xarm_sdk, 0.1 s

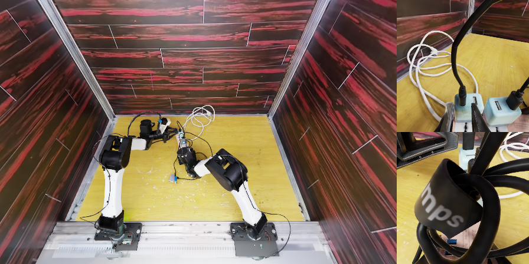R 421 29 30, 83 26 -49, 30 -95 0, 49. L 527 83 92, 39 -90 -19, -91 -41 5, 23. Camera -128 -64 891, 63 1 -78, 0 -100 -1
right.set_servo_cartesian([421.2, 29.0, 29.9, 179.4, -60.6, 18.0])
right.set_gripper_position(443)
left.set_servo_cartesian([526.5, 83.4, 91.8, 165.6, -78.6, -51.7])
left.set_gripper_position(208)

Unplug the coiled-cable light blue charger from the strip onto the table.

right.set_servo_cartesian([418.2, 26.9, 21.2, 178.5, -58.9, 19.2])
right.set_gripper_position(39)
left.set_servo_cartesian([529.6, 76.8, 96.6, 170.0, -79.2, -57.0])
left.set_gripper_position(210)
